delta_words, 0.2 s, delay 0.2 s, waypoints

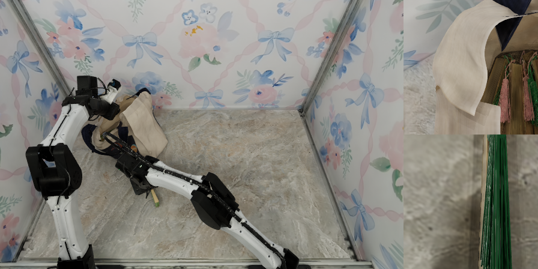R -219 862 443, -16 93 32, 89 0 46, 41. L -372 700 713, 11 73 67, 87 25 -41, 42. Camera 876, 0 77 63, 100 0 0

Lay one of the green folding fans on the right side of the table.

R right 6 up 4 tipright 1 close 41 L right 3 up 11 cw 2 close 42
